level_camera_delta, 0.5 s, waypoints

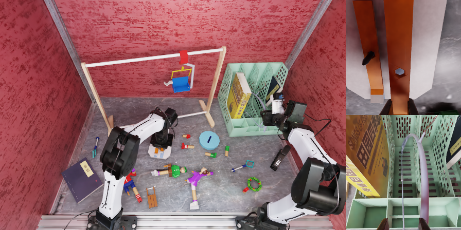R 466 676 570, -5 56 83, 100 0 6, 30. L -39 831 461, 0 100 -1, 99 0 -14, 17. Camera 890, 1 77 63, 100 -2 0

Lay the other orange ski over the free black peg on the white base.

R500500500500500500501 L499509500500499499483
